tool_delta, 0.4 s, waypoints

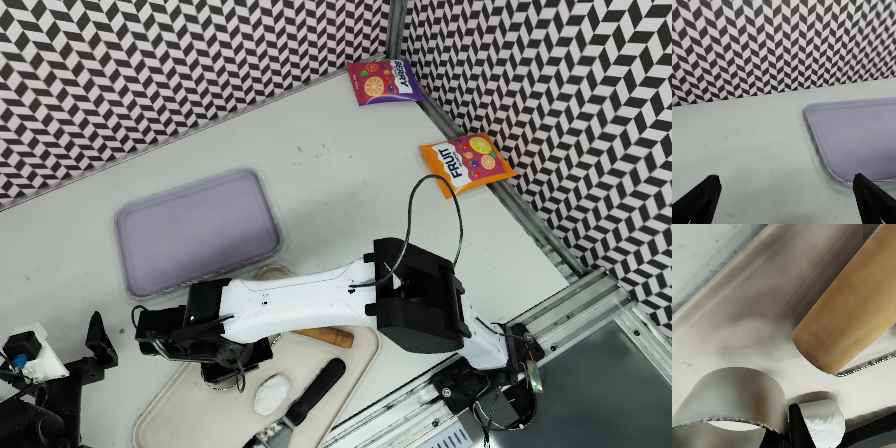R -155 750 146, -2 100 -2, 93 2 37, 4. L -430 692 186, -28 16 95, 96 2 28, 93. Camera 804, 0 88 47, 100 1 0

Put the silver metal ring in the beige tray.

R498499529498501501496 L500500500
